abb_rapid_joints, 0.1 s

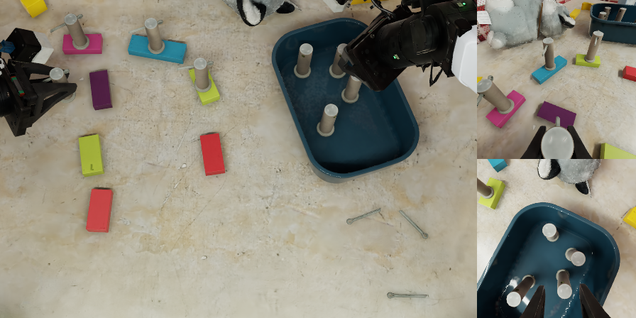R joints 13 108 84 -39 -16 -30, 435 -159 113, 35 36 -86, 71 -70 -1, 33. L joints 13 109 57 -7 57 55, 415 255 76, 47 -75 -47, -85 -52 -2, 20. Camera -2 0 853, 36 0 -93, 0 -100 0
T_ROB_R: MoveAbsJ [12.8,108.1,83.6,-39.4,-16.1,-29.6], vmax, fine, tool0;
T_ROB_R: g_MoveTo 32.6;
T_ROB_L: MoveAbsJ [13.1,108.8,56.9,-6.7,57.1,55.5], vmax, fine, tool0;
T_ROB_L: g_MoveTo 19.7;

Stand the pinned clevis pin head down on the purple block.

T_ROB_R: MoveAbsJ [12.5,108.1,83.1,-41.0,-15.0,-30.5], vmax, fine, tool0;
T_ROB_R: g_MoveTo 33.0;
T_ROB_L: MoveAbsJ [14.1,110.3,59.4,-9.2,60.8,56.8], vmax, fine, tool0;
T_ROB_L: g_MoveTo 0.0;
